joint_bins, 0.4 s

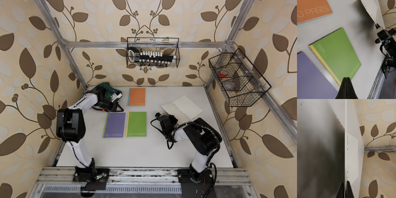R joints 35 100 32 33 51 -48, 368 -206 63, 86 -35 -39, 26 -36 90, 2. L joints -4 109 84 -56 49 17, 376 156 135, 6 -76 -65, -45 -60 66, 0. Camera -142 -38 884, 64 1 -77, 1 -100 -1

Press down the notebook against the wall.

164 104 103 112 142 143 0 112 130 131 153 118 83 0
